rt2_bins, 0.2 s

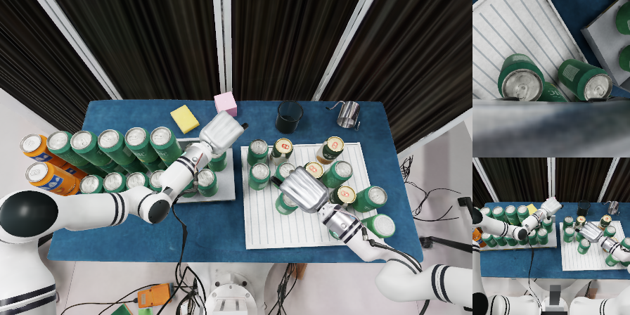R 388 -159 173, 16 24 -96, 54 79 29, 75, tips -27 81 134, -36 142 143, -42 84 99, -60 84 95, -65 80 62. L 525 8 199, 16 -22 -96, 64 -72 27, 86, tips 19 76 138, 31 149 143, 34 83 89, 46 79 72, 62 74 65. Camera 198 -12 861, 38 0 -93, 1 -100 0

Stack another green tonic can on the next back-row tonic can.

0 126 123 126 128 129 129 46 128 128 128 128 128 128 128 128 128 128 128 128 128 128 128 130 124 125 129 127 128 22 128 128 128 128 128 128 128 128 128 128 128 128 128 128 128
